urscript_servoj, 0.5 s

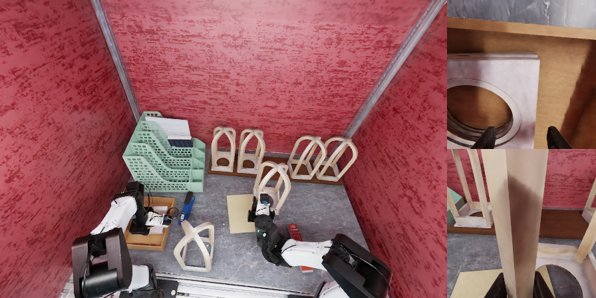R joints 51 93 30 49 46 11, 338 -85 137, 98 7 -17, 7 -100 1, 21. L joints 20 81 48 -56 0 104, 206 382 49, 1 0 -100, -99 -11 -1, 45. Camera -78 53 872, 69 4 -72, 9 -100 3
servoj([0.8906, 1.6292, 0.5182, 0.8476, 0.8022, 0.1900]) # right
rq_move(195) # right
servoj([0.3533, 1.4101, 0.8320, -0.9790, -0.0001, 1.8206]) # left
rq_move(125) # left

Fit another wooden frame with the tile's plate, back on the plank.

servoj([0.5982, 1.6284, 0.4937, 0.9619, 0.4765, 0.0827]) # right
rq_move(255) # right
servoj([0.3589, 1.4179, 0.8073, -0.9485, 0.0011, 1.8169]) # left
